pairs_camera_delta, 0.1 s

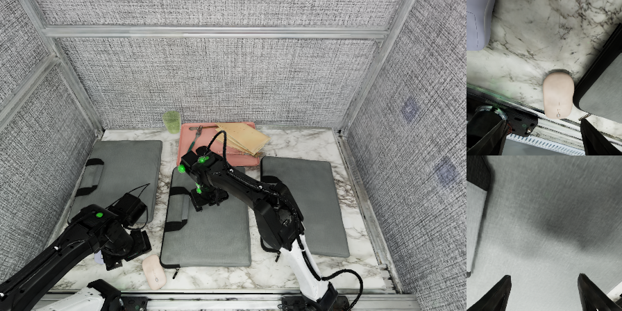R -85 173 902, -5 59 81, 89 -33 30, 68. L -298 302 760, 1 63 78, 89 -36 29, 75. Camera 887, 0 -63 -78

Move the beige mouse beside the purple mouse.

R: rotation rx=+0.1 ry=+0.0 rz=+0.0 grip=-1 | L: position x=+26 y=+13 z=-13 rotation rx=-0.1 ry=-4.3 rz=-5.2 grip=+1
